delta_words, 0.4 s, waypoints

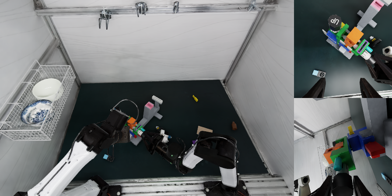R -15 752 371, -77 -1 64, -24 93 -27, 34. L -123 651 334, 9 84 53, 99 -10 -1, 59. Camera 875, 0 77 64, 100 1 0

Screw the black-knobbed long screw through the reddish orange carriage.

R left 3 up 1 near 1 tipnear 3 ccw 1 tipleft 4 open 15 L right 0 close 1
